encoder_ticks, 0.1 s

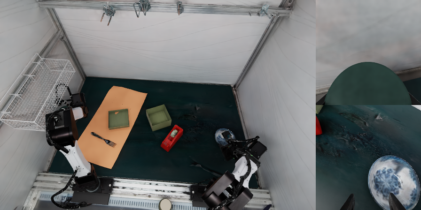R joints -45 62 28 -30 -45 -70, 240 -370 110, 72 28 -64, 50 -84 20, 46. L joints 19 112 61 1 -48 -40, 376 563 90, 16 84 -51, 98 -20 -2, 83. Camera -130 -40 977, 57 4 -82, 7 -100 0
1533,2757,2369,1709,1541,1246,46,2266,3318,2747,2063,1507,1593,83

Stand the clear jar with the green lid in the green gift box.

1533,2757,2369,1709,1541,1246,46,2264,3301,2761,2025,1502,1589,42
